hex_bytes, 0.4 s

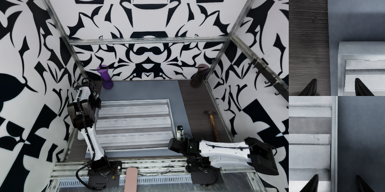R 223 845 252, -2 83 55, 100 -1 5, 54. L -382 841 505, -1 100 -1, 100 1 4, 55. Camera 880, 0 80 60, 100 0 0

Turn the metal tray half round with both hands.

800800800800800800FFF8068047FD8008027FFFFF
